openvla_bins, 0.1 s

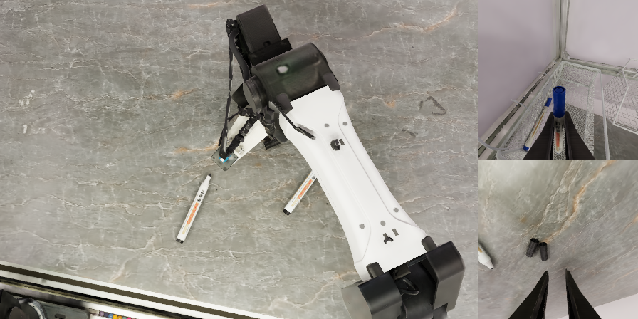R 42 -76 702, -5 4 100, -75 -66 -1, 24. L -440 -369 378, -17 -87 46, 98 -17 3, 13. Camera 748, 1 -13 -99

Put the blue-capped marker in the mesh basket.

129 127 128 129 129 128 67 127 128 128 128 128 128 0
